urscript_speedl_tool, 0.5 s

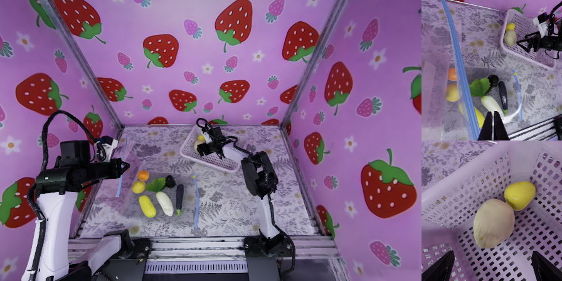R -35 808 605, -47 72 52, 83 15 54, 90. L -328 581 345, 35 72 60, 93 -34 -13, 3. Camera 900, 0 78 63, 100 0 0

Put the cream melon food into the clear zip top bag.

speedl(in_tool([0.001, 0.008, 0.062, 0.09, -0.03, -0.10]), a=5) # right
rq_move(5) # right
speedl(in_tool([0.000, 0.000, 0.000, 0.00, 0.00, 0.00]), a=5) # left
rq_move(255) # left
